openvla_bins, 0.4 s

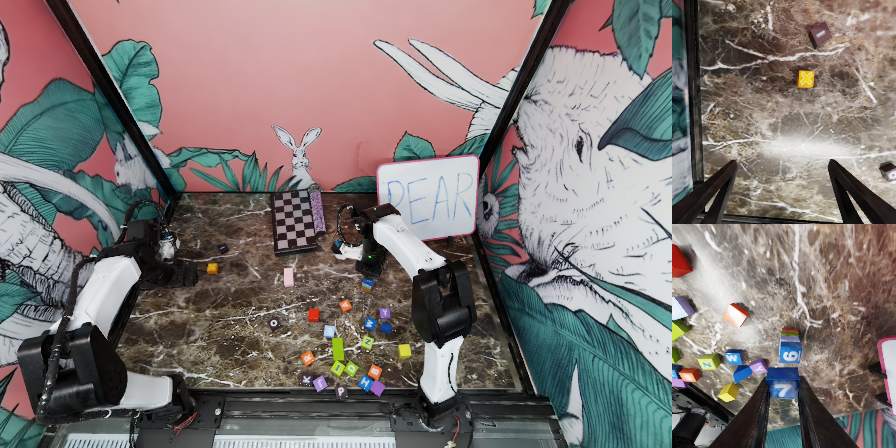R 98 140 890, 1 63 78, 39 -72 57, 29. L -437 158 856, -3 38 93, 99 -8 6, 93. Camera 895, 0 -62 -78

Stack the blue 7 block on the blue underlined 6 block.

128 138 137 125 128 126 50 128 128 128 128 128 128 255
